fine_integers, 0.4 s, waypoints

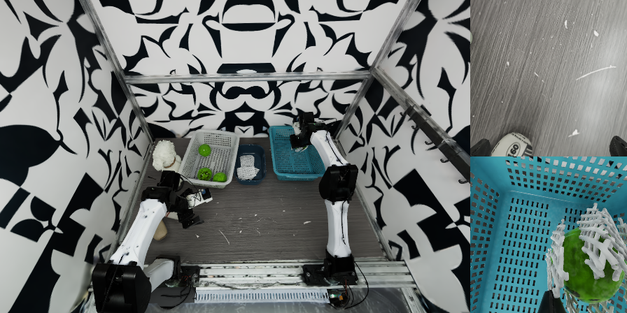R 584 -263 133, 49 1 -87, 13 -99 7, 2. L 209 213 144, 17 -47 -87, -94 -33 0, 91. Camera -127 63 907, 63 0 -78, -1 -100 0
58405,-26349,13293,30007,2288,7888,205,20896,21302,14416,22655,-16075,6107,9058

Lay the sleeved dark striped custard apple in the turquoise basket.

60968,-27452,11536,29707,2617,9168,0,20878,21302,14412,22654,-16072,6097,9174
